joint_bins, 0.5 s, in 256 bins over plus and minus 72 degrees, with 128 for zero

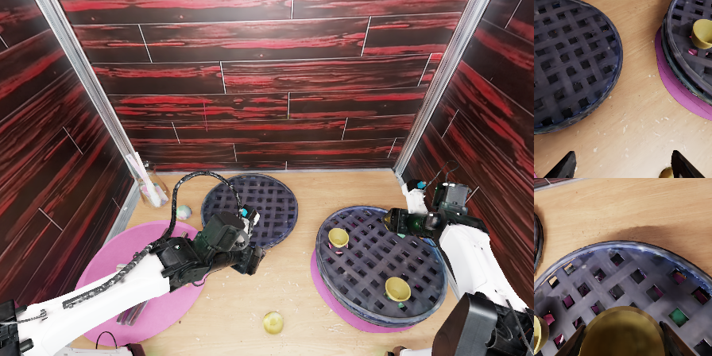R joints -23 82 64 -37 -24 -10, 363 -377 173, 64 17 -75, 0 -97 -22, 58. L joints -49 76 61 -31 -8 -15, 264 38 191, 55 -43 -72, -54 -84 9, 76. Camera -75 -27 796, 70 3 -71, 2 -100 -3

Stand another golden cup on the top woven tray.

125 132 111 151 130 125 151 128 128 128 128 127 127 207
